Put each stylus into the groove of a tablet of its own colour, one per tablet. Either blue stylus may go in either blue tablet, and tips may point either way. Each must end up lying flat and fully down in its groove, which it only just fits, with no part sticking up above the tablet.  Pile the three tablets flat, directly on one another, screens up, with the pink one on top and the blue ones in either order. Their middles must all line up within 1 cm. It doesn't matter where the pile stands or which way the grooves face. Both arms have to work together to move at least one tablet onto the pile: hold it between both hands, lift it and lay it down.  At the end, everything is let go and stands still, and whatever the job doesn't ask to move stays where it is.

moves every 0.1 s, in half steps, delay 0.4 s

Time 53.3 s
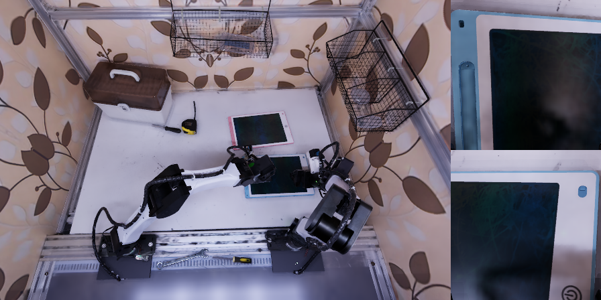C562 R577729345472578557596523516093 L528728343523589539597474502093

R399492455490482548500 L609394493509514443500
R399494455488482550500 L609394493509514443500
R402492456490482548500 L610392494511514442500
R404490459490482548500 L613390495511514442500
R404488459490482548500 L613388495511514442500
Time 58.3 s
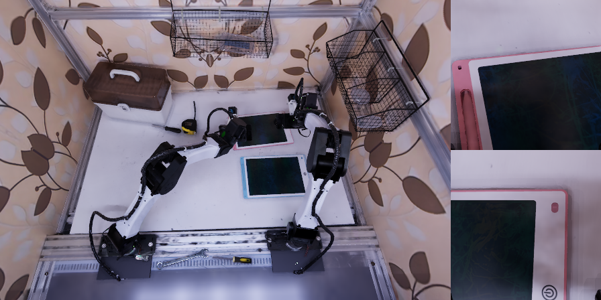C562 R566725408477582553597516517093 L514723398530560574595474483093

L503496501
L503496501
L503496501
L503496501
L503496501
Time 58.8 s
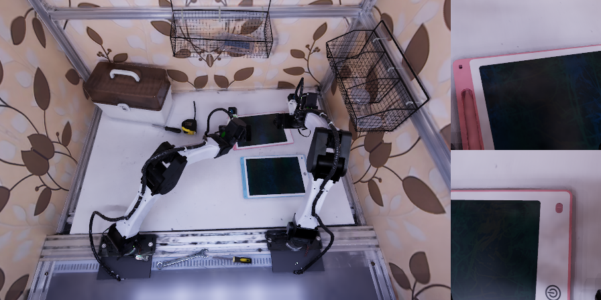C562 R566724408475581552597517518093 L514724398529560574595474483093

L503496501
L503496501
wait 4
R499510496 L495510489497498499500
R499518491 L493516483
R498524489 L491522477497496499500
R497528485 L487522475
R498524487 L489510481
R499522491 L498502487
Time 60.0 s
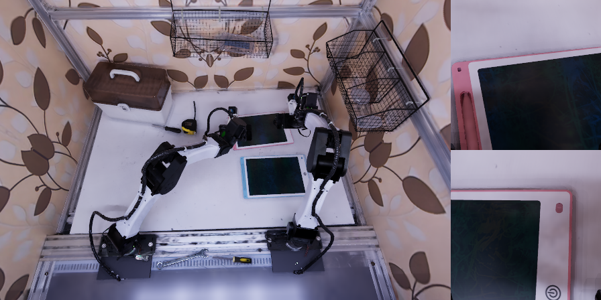C562 R566724408475581553597517518093 L514723399530560575595474483093

R495524493 L503496491
R495526493 L506496491
R496528491 L505504489
R498528489 L504510488500498500500
R498522489 L503512486
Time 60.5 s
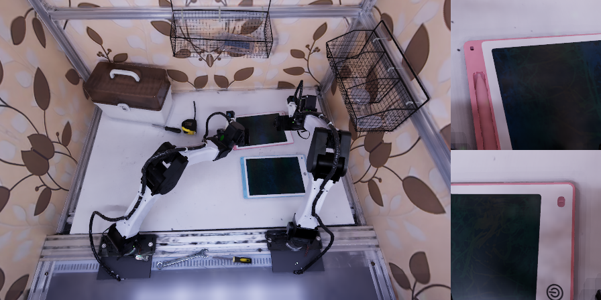C562 R565727407475581553597517519093 L511729397527561574596475486093

R496518491 L503514486
R497514492 L503514486
R497514492 L501514487
R496514491 L501514487
R496514491 L501514487
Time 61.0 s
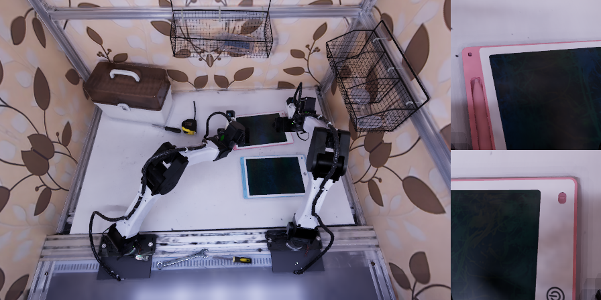C562 R565729407475581553597517519093 L512727397528560575595473486093

R497512492 L501514487
R499506496 L499512491
L498506497
hold
hold
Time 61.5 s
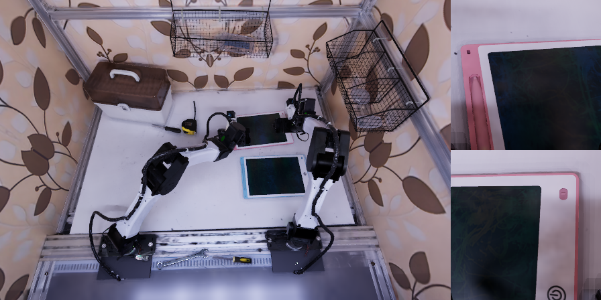C562 R565730406475581553597517518093 L512728396527560575595473486093

hold
hold
R488512489495498503500 L506516491494504502500
R475524478489496505500 L514530481489508502500
R459522475490492510500 L531522478491510497500
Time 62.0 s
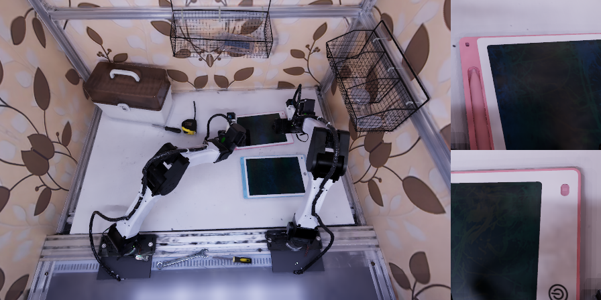C562 R565731406476581553597517518093 L512729396527560575595474486093

R445522470486490512500 L549514476493514493500
R419522456481480522500 L586490463495526482500
R393522443477474530500 L617468451498536472500
R400522443478474532500 L609468454498536472500
R400522443477474530500 L607468455498534472500
R401522442477474530500 L606468453497534475500
R403522443477474530500 L606470453497534475500
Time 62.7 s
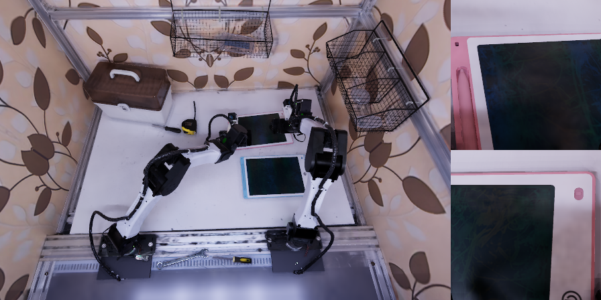C562 R562731406475581553597517520093 L514729395528559576595473486093

R401520444477474530500 L606470453497534475500
R401520444477474530500 L605470455498534472500
R401520444477474530500 L606470453498534472500
R401520444477474530500 L606470453498534472500
R402498456484474530500 L609440461504534471500
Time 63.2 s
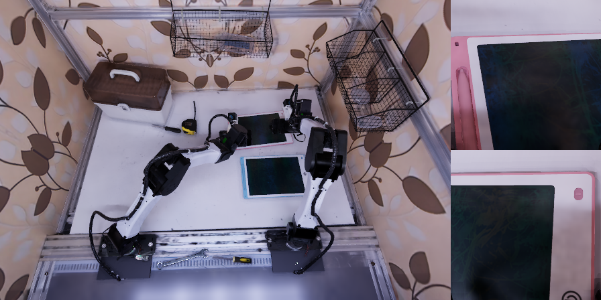C562 R562731407475581553597517520093 L514729395528560575595473486093

R402476468492472530500 L611408467509534467500
R404450474496472529500 L612376472514532464500
R404426481499472527500 L609344476517532461500
R405412483499472527500 L606328478517532461500
R408398486501472526500 L604314482519532460500
R412388485505474525500 L605300476520530459500
R417386482508476526500 L605290469523528455500
R420396461508476526500 L604292453523528455500
R423408441507478527500 L604298436523528455500
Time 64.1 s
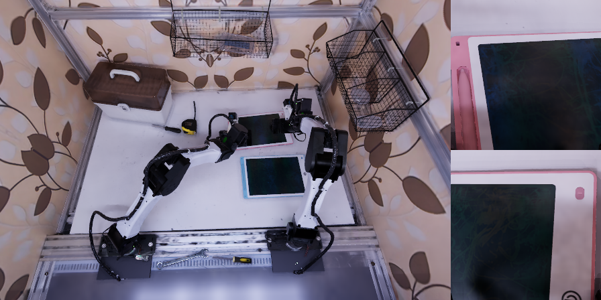C562 R562730406475582551596518519093 L514729395527561575596474487093

R427428415504480527500 L600316412523528455500
R429448396500482524500 L597334390523530455500
R423460395503482525500 L592350383521530454500
R420460402506482523500 L589352390524528450500
R419460403509482523500 L586352395523526448500
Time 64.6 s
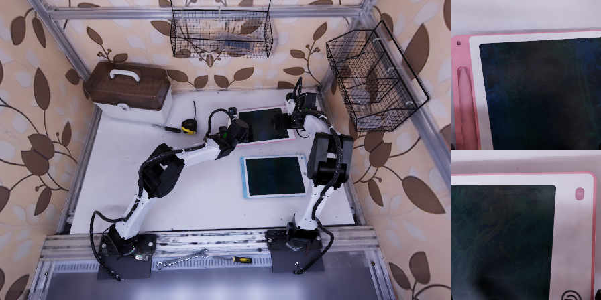C562 R562718403475580555597517520093 L514718393527560576596474487093

R416458403510482522500 L583352394521524446500
R421464396509482523500 L580356391520524445500
R428470392509482523500 L582364390519522446500
R439480384506478523500 L593372388517520444500
R450490379504476524500 L601380386516520445500
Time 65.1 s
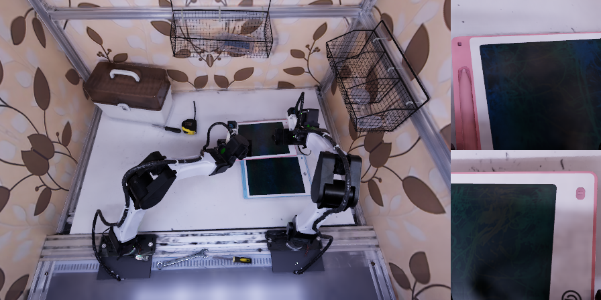C562 R560718382476581553597518516093 L512717374527561575596476484093

R466498380502474528500 L623394389511520446500
R475506379500472529500 L635406393508520448500
R481504394501472533500 L644416406506518452500
R481502409502472535500 L647430418502516457500
R476496434503474537500 L645432439500516458500
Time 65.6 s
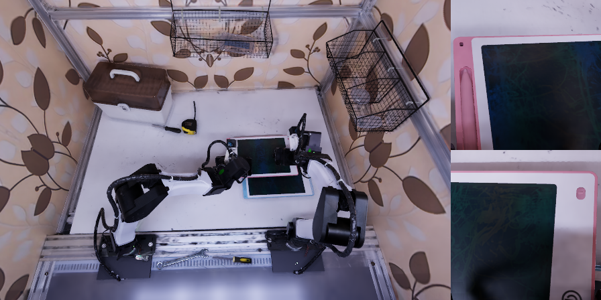C562 R560719363479580555598516514093 L511717356528560575596477482093

R466494451503474537500 L635428449500518458500
R443502466504474538500 L611434460500518458500
R429514474501476540500 L595442466499518460500
R419510478500476539500 L587440471499518460500
R421498481503476539500 L587432471499518457500
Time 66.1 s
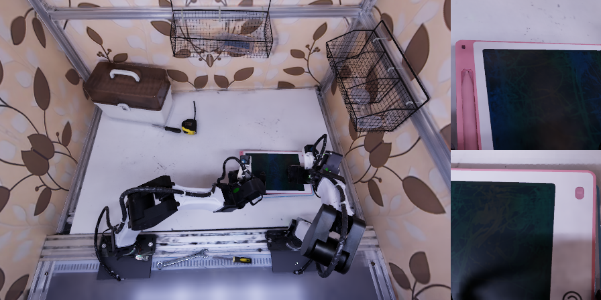C562 R573724346483582555599515507093 L524718341532557576594475478093

R422486486504476538500 L590422472499520457500
R422484486504476538500 L590420472501520456500
R424484485504476538500 L590420472501520456500
R424484485504478538500 L590420472501520456500
R423484483504478538500 L590420472501520456500
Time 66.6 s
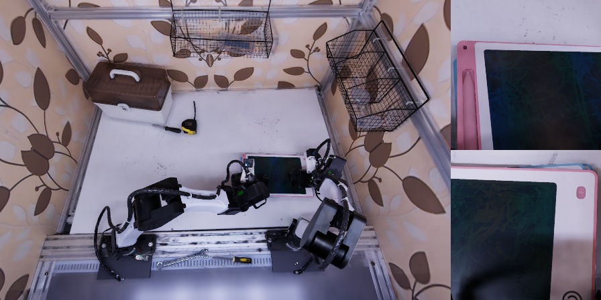C562 R576728343482582554598516507093 L526721339532557576595476479093

R423484483503478537500 L590420472499520457500
R426482495505478535500 L591422469500518454500
R430480504507478534500 L594422467502518453500
R431478509507478532500 L593428465502518453500
R431476513507478532500 L592432464502518453500
R431476509507478532500 L592436464500520454500
R432478503505480533500 L593440463500520454500
R429484496501480533500 L592444461498522455500
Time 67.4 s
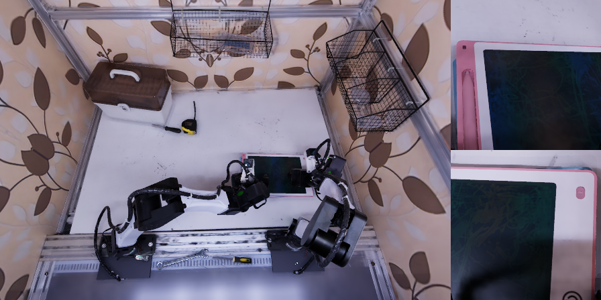C562 R576728344482582554598516508093 L526721339532556576595475479093

R427488489499480534500 L592448461498522455500
R423496476493480536500 L587460457494524460500
R420504465488482540500 L583470455491524465500
R420502465488482540500 L584462457492524464500
R421502467490482538500 L584454459491524462500
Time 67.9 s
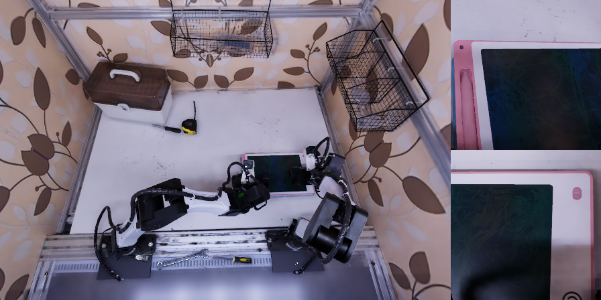C562 R576728347482581556598515510093 L527723339531555578595474480093

R421502467490482538500 L585450461493524461500
R421500467490482538500 L585450461493524461500
R421502467490482538500 L585450461493524461500
R421502467490482538500 L585450461493524461500
R421500467490482538500 L585450461493524461500
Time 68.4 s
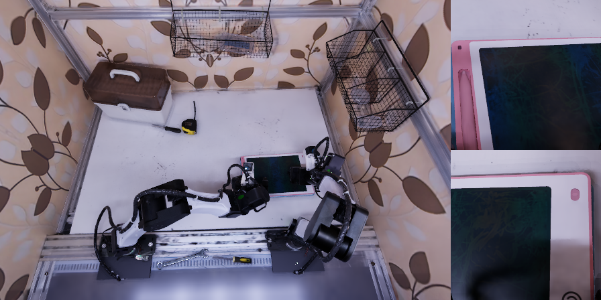C562 R576728347482581556598515510093 L527726339531556577595475480093

R421500467490482538500 L585450461493524461500
R436496474493484532500 L570448471495520467500
R451490482498488526500 L555446481497516475500
R464488491501490519500 L543452488499512481500
R476484497504492512500 L529460492500508486500
R487482502506494508500 L519464496500506490500
R493480505505496504500 L510466500501502494500
R495482503505496507500 L507462500502504492500
R497482502503494508500 L504456499502504492500
R500472500503494508500 L496452498501504494500
R503462501503494508500 L489448498499504498500
R503450501503496505500 L487430499
R503442501505496504500 L487420499498504504500
R501426504508496502500 L496398498500506500500
R504416509512496499500 L506380501501506494500
R501430509510496500500 L511396502503506493500
R498454504507496503500 L511418502501504494500
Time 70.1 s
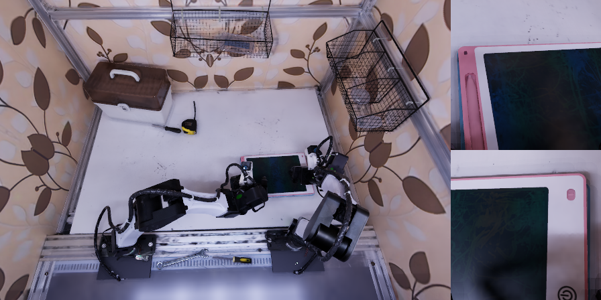C562 R576726346480581555598518510093 L525722338531555577594474480093

R495474496 L504450499
R495480496 L502466499
R497476499 L502466499
R499476503506496501500 L504464499
R501476504507498500500 L506464501
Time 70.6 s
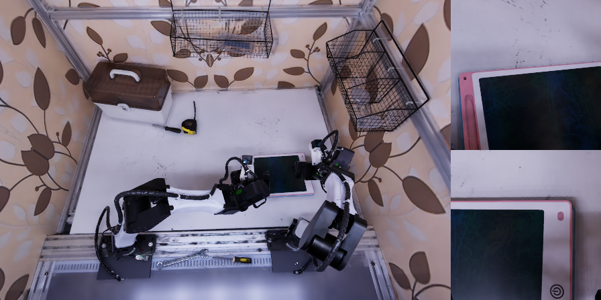C562 R577717348481579558598516511093 L526710338533553578594472479093

R501480504506498498500 L504468499
R499490503 L503480501
L500496500
L498506501
L498506501
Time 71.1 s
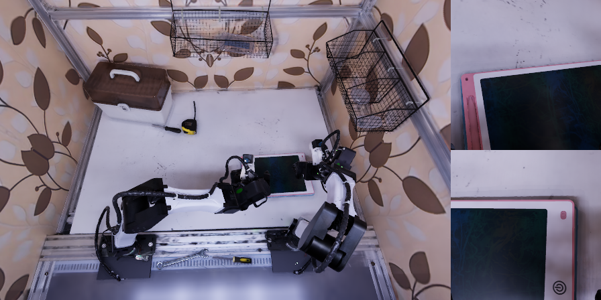C562 R577715348479579558598517512093 L526708338533555577594473479093

L498506501
L498506501
L498506501
L498506501
L498506501
